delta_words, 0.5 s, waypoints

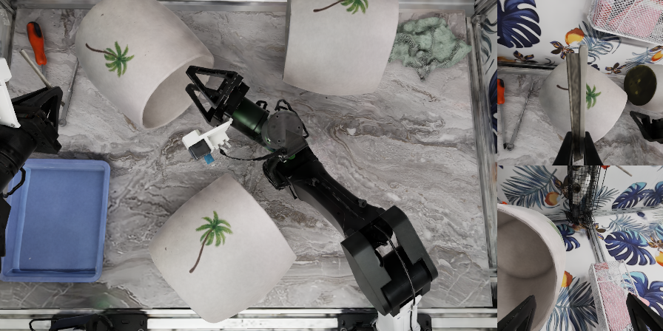R -84 665 267, -84 -17 52, 17 -98 -5, 88. L -293 591 214, 27 44 86, 95 -28 -16, 11. Camera 902, 2 98 17, 100 -2 0

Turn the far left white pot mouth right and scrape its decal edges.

R left 21 down 25 tipaway 5 cw 3 tipright 5 open 1 L right 0 close 11
